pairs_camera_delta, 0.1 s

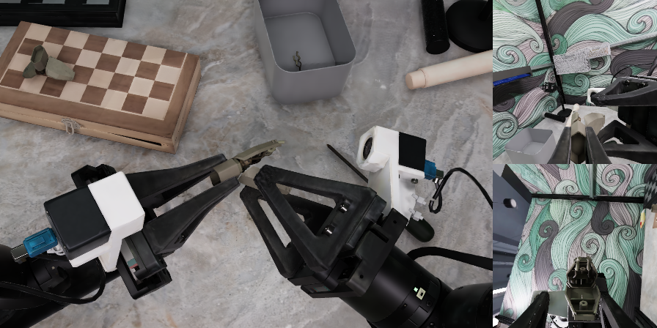R 14 20 367, -79 -62 1, -21 27 94, 49. L -22 10 367, 87 -50 1, 49 86 -16, 14. Camera 630, 2 -44 -90

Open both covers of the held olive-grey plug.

R: position x=-1 y=-2 z=+3 rotation rx=-0.1 ry=+0.3 rz=-1.3 grip=+1 | L: position x=+0 y=+0 z=+0 rotation rx=+0.0 ry=+0.1 rz=+0.0 grip=-14
